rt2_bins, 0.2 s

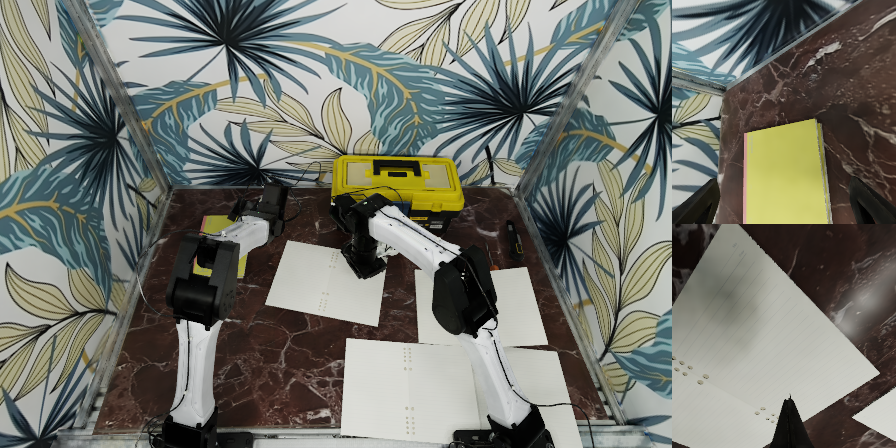R 376 -31 71, -1 0 -100, -86 -51 1, 0. L 561 273 78, 64 48 -60, -5 -75 -66, 94. Camera -116 48 897, 62 -2 -78, -1 -100 1

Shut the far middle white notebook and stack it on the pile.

0 128 128 128 128 128 128 255 128 128 127 128 129 128 1
